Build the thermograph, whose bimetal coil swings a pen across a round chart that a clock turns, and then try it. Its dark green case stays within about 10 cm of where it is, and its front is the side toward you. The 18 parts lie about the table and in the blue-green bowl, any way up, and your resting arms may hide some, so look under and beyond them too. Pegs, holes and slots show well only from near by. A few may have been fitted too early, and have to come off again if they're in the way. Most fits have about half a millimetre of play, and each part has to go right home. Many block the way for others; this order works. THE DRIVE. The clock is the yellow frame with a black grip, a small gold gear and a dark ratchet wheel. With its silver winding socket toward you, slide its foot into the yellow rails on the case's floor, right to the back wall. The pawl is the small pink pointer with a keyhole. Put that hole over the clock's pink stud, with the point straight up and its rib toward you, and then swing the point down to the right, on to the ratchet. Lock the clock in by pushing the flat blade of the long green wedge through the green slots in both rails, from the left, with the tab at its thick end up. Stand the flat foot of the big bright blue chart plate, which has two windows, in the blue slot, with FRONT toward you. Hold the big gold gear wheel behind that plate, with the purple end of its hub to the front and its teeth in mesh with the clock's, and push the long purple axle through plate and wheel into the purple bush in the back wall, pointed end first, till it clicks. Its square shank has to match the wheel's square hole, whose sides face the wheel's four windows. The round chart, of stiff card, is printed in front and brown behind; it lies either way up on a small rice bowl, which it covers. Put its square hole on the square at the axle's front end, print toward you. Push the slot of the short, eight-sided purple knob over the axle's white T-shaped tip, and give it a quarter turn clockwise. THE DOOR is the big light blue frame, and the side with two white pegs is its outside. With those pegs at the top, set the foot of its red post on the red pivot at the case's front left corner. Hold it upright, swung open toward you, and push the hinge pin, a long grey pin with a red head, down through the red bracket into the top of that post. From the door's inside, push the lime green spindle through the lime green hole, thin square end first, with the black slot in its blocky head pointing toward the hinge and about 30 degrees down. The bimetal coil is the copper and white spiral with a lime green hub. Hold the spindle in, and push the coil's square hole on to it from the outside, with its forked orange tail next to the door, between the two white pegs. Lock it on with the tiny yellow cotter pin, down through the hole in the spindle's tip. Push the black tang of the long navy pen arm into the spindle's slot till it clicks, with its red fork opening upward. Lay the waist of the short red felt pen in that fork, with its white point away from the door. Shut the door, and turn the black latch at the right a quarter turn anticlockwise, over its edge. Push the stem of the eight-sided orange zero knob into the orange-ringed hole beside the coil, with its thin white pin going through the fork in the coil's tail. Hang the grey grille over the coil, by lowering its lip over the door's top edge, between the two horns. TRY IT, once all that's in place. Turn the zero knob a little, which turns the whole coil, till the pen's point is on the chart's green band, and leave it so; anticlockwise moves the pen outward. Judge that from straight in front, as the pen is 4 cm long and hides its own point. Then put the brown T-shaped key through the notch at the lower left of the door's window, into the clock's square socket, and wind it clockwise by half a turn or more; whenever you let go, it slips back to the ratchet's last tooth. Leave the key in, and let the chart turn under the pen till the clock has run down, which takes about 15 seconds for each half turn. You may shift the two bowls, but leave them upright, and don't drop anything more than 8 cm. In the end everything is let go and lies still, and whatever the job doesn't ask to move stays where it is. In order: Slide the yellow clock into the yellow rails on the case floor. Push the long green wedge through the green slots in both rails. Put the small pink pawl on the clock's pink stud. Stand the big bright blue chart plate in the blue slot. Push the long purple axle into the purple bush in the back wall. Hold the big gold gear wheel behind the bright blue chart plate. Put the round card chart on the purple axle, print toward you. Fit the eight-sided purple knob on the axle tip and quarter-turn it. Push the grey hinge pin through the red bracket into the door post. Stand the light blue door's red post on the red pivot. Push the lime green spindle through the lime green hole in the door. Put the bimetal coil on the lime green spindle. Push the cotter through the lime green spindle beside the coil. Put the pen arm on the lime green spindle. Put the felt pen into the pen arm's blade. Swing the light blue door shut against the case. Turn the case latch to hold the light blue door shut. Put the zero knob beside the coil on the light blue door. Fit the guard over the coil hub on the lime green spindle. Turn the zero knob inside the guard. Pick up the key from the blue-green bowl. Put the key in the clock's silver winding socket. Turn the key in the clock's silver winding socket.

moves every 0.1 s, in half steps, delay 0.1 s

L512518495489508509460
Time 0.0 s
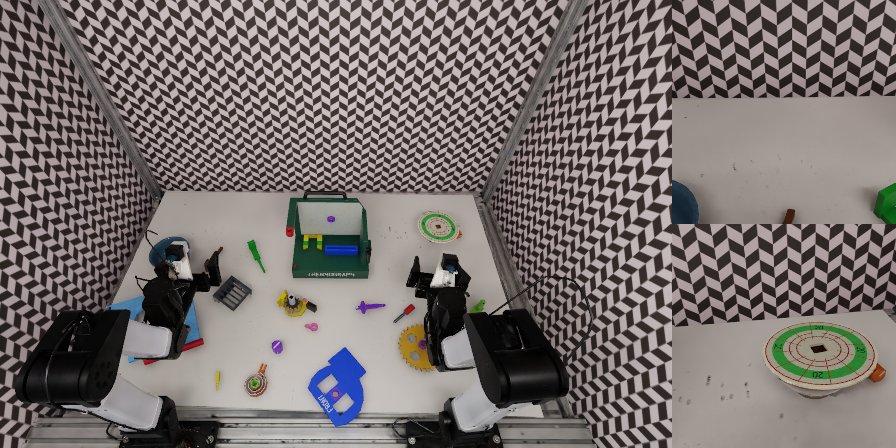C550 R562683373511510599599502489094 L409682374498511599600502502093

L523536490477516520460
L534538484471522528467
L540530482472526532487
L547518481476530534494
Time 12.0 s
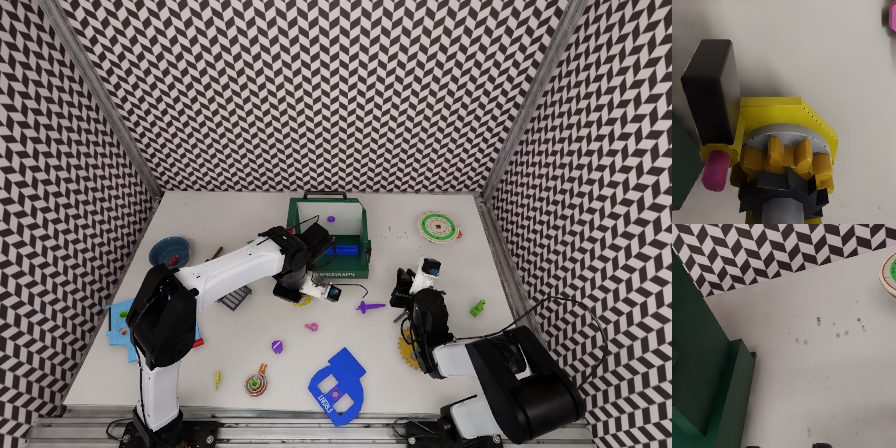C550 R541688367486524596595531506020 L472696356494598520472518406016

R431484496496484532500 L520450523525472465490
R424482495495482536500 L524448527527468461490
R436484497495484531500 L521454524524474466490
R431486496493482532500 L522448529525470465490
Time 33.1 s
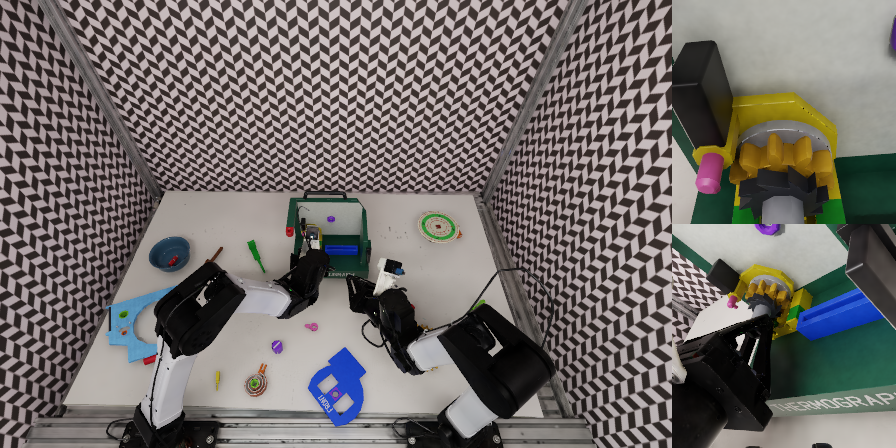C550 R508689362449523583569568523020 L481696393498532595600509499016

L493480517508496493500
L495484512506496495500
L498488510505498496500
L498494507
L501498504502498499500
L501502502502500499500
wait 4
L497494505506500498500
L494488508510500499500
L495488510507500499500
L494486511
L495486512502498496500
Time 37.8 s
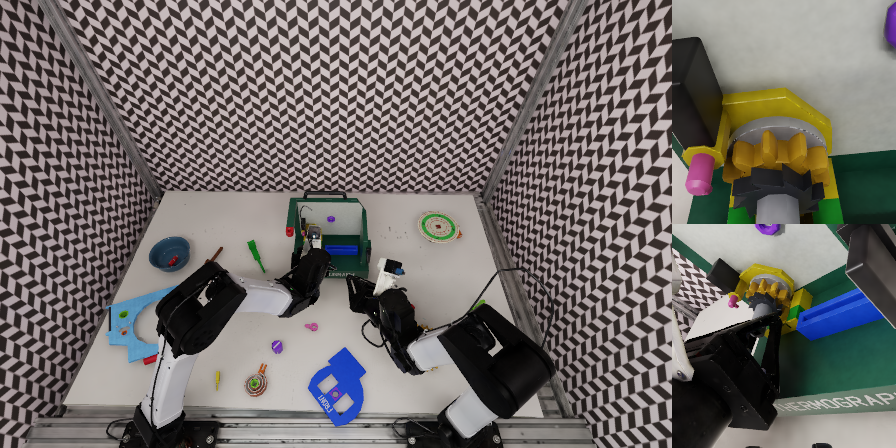C550 R508689362449523583569568523020 L481697394498533594599512498027

L497496500
L497496500
L497496500
L497498500
L496498498
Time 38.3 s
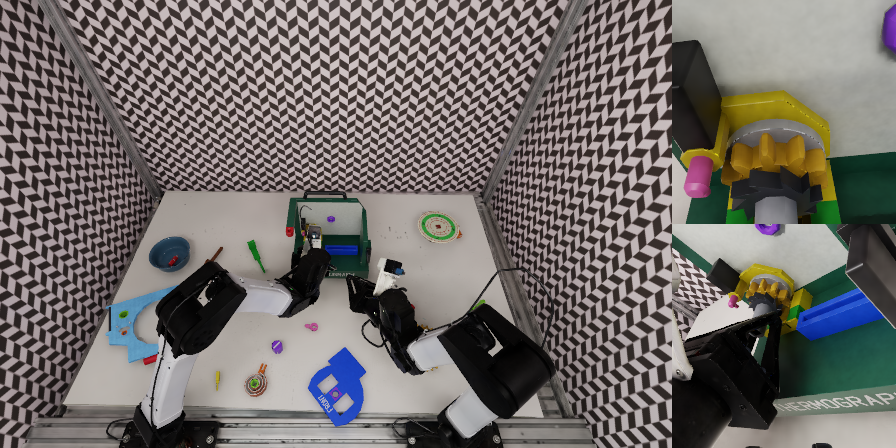C550 R508689362449523583569568523020 L482697394498532595599511498027

L496500498
hold
hold
hold
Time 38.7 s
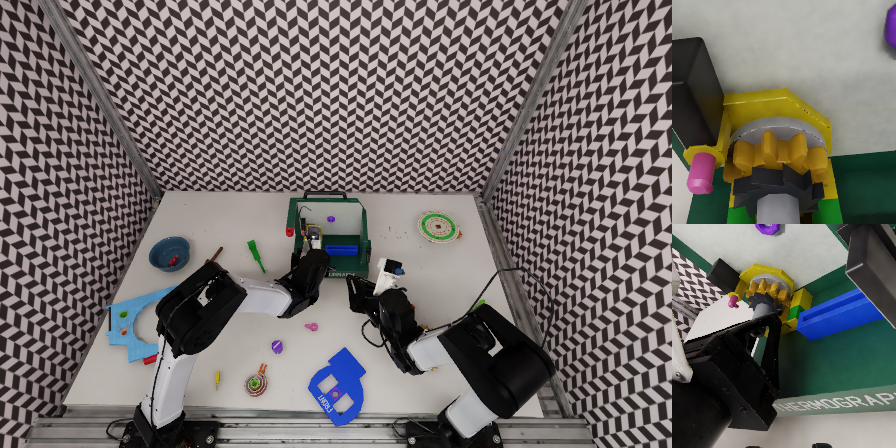C550 R508689362449523583569568523020 L481697394498532595599511499027

L494494484498494501500
L490490467498490501500
L497490439494496505500
L509484418491504508500
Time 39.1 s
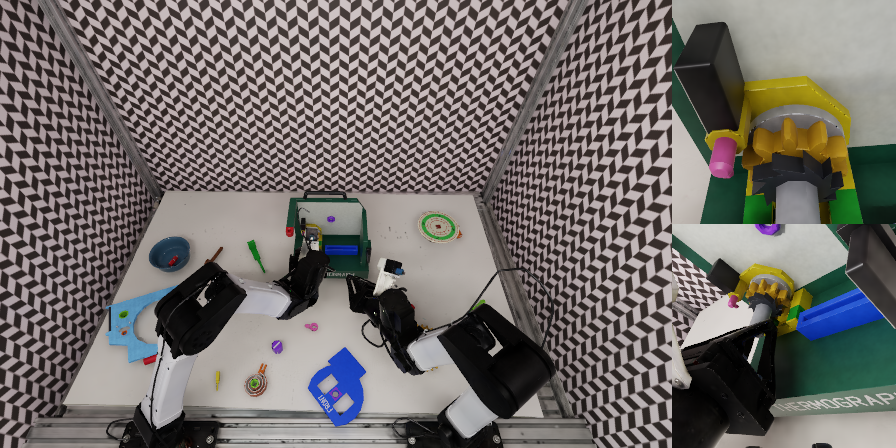C550 R508689362449523583569568523020 L480697392495532594599512501027

L509486434492504507500
L498474436488510508507
L484464432485516507507
L464456425479522510500
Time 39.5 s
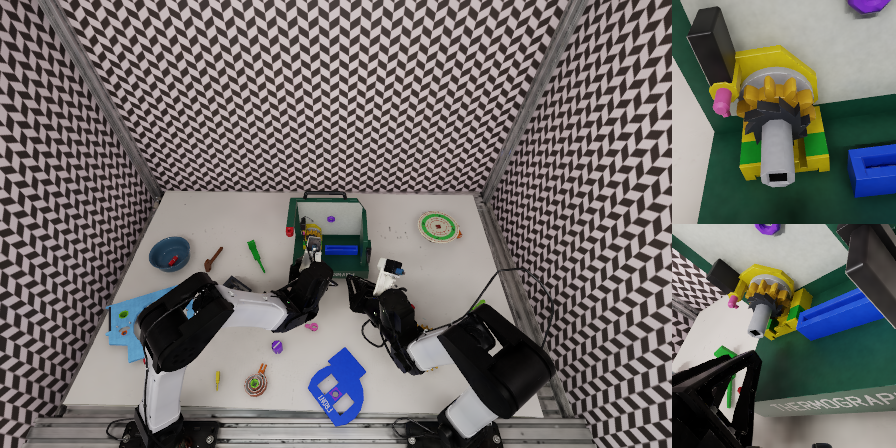C550 R508689362449523583569568523020 L480694380498536593599515497031

L463448429478528508500
L463462429474534509500
L461484425469540513500
L470508438471536515500
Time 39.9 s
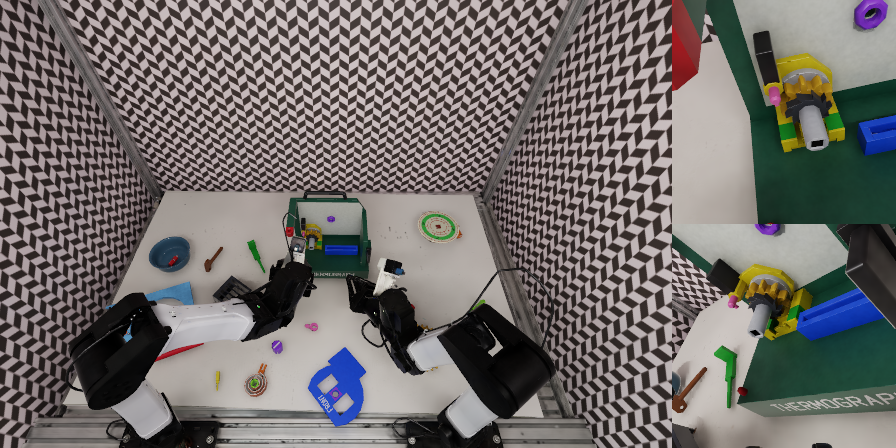C550 R508689362449523583569568523020 L473682370508541591598515485033

L470514447471542515500
L467516452471550515500
L448518474466552516500
L442516492465554514500
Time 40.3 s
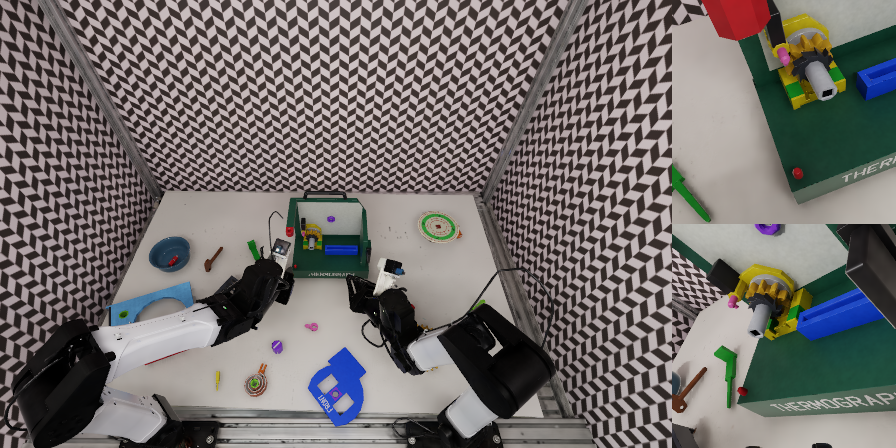C550 R508689362449523583569568523020 L464680364519551584593517468033

L472520495472544511500
L483522502472546511500
L482514510472548508500
L480506517477540504500
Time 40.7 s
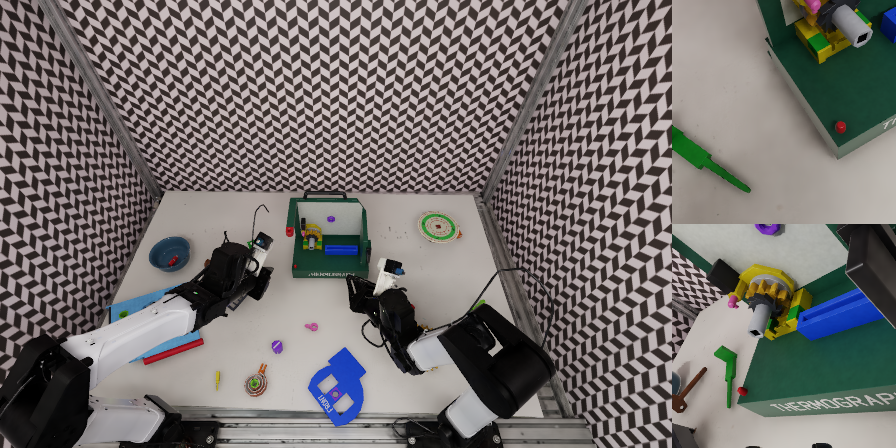C550 R508689362449523583569568523020 L453683366527563572587517453033

L469512522474538507500
L472522516470544508500
L482518513473542505500
L468518515471540504500
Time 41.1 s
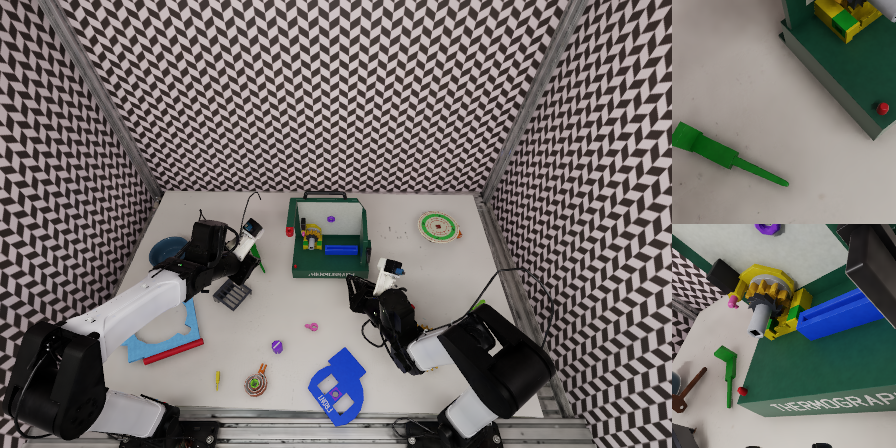C550 R508689362449523583569568523020 L444683373532571562580515442033

L466518513469544503500
L477514510472538501500
L475510517476530500500
L480506520479528497500
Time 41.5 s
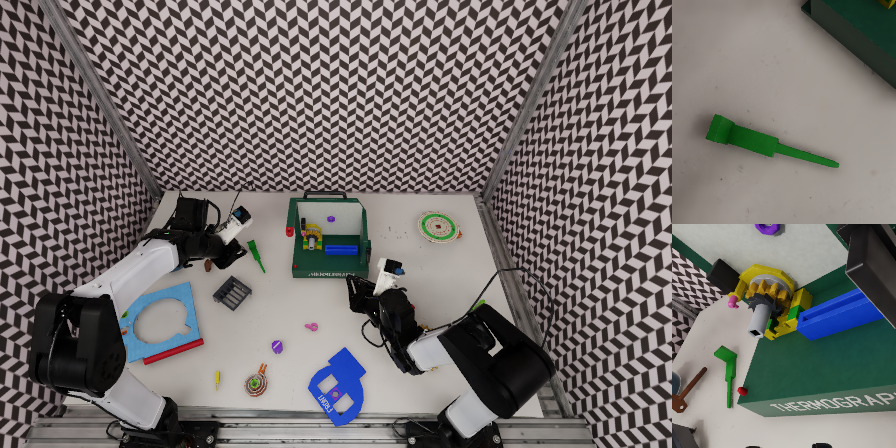C550 R508689362449523583569568523020 L434684380536579550572511431033

L475500538482524497500
L481502527486518496500
L481508514482522497500
L485512507478526496500
